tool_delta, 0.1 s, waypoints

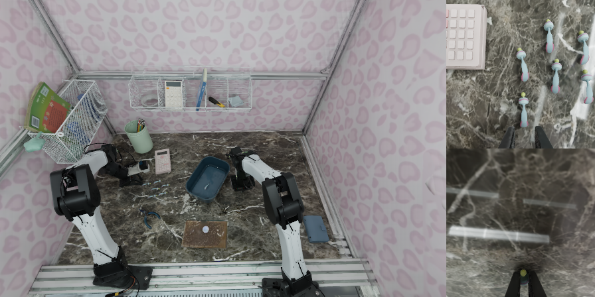R 88 860 466, 1 100 -1, 99 -1 14, 9. L -393 835 499, 48 87 12, 26 -1 -97, 21. Camera 877, 0 76 64, 100 0 0

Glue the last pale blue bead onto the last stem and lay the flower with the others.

R500500469500500502491 L500500501500501500499
